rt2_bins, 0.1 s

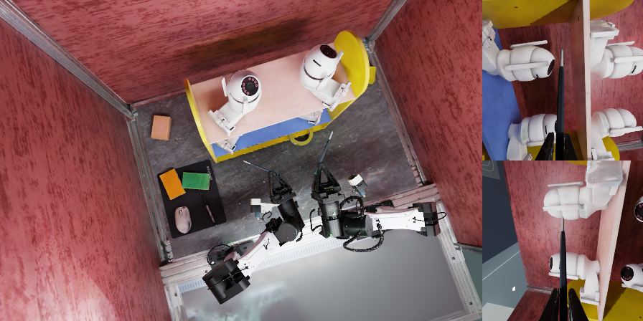R 225 -34 480, 98 -7 20, 20 2 -98, 7. L 255 86 332, 99 14 10, -8 -11 99, 6. Camera 186 209 1328, 14 -4 -99, -29 -96 0

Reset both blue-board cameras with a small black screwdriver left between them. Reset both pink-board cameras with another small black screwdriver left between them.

0 138 131 142 139 126 128 255 141 114 119 129 128 130 255
